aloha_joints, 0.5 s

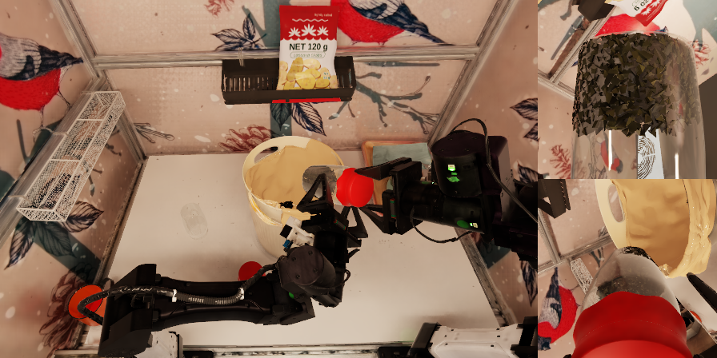R joints 48 70 112 -73 6 108, 201 -114 453, 63 56 -54, -57 -14 -81, 63. L joints -80 92 69 49 -64 -106, 221 -75 414, 96 -24 17, 3 65 76, 92. Camera -125 50 876, 64 1 -77, -1 -100 -2
[-1.393, 1.602, 1.200, 0.855, -1.117, -1.847, 0.98, 0.844, 1.222, 1.948, -1.282, 0.101, 1.893, 0.67]

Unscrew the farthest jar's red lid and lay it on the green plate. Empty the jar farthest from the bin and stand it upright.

[-1.353, 1.603, 1.228, 0.783, -1.067, -1.903, 0.98, 0.844, 1.222, 1.948, -1.282, 0.101, 1.893, 0.56]
